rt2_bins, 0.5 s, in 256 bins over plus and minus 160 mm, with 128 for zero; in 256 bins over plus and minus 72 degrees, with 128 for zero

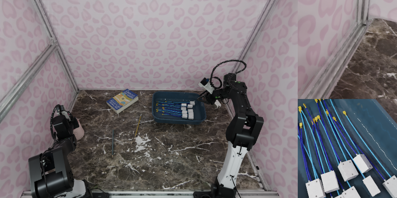R 509 -306 185, 41 61 -68, 82 -57 -2, 33. L 387 471 146, 86 37 -35, 39 -92 0, 19. Camera -133 39 890, 66 -3 -75, -2 -100 3

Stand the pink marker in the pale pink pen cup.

0 128 128 128 128 128 128 164 127 128 126 128 129 128 229
